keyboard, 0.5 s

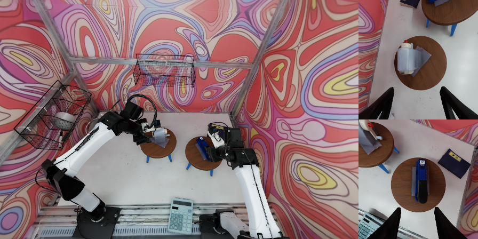R 192 644 380, -19 80 57, 92 -6 40, 56. L -140 638 462, 41 84 35, 23 28 -93, 79. Camera 915, 3 74 67, 100 -4 0

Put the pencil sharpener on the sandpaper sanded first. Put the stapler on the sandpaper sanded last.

R> d1 r3 s5 i1 L> a4 r2 s4 l1
